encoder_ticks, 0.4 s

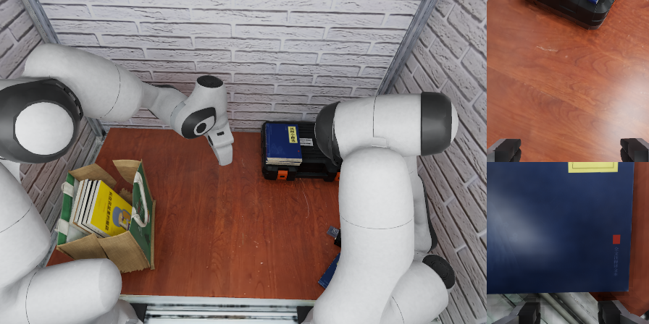R joints 21 36 -50 -170 121 155 -150, 60 -498 15, -7 -7 -100, 74 -67 0, 43. L joints 15 21 -43 -123 21 137 68, 502 41 185, 0 0 -100, -90 -43 0, 76. Camera -115 -40 891, 63 -1 -78, 1 -100 3
2282,2461,1484,112,3427,3811,342,43,2215,2286,1558,651,2283,3602,2820,76

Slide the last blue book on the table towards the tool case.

2308,2433,1521,114,3443,3835,370,45,2215,2286,1558,651,2283,3602,2820,78
